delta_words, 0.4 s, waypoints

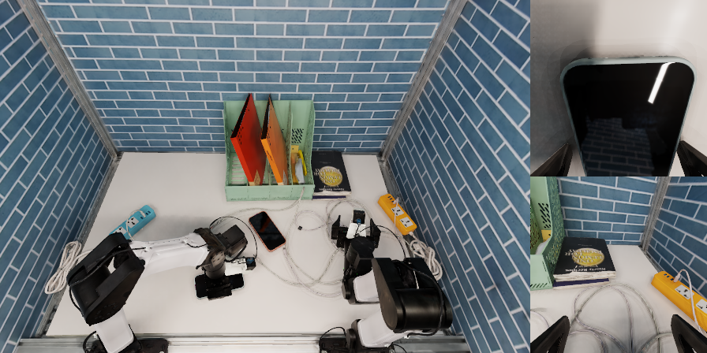R 298 789 467, 25 17 95, 96 -15 -22, 90. L -131 889 311, -1 100 0, 25 0 -97, 90. Camera 905, 1 77 63, 100 -1 0

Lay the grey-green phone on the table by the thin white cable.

L right 1 away 1 tipaway 0
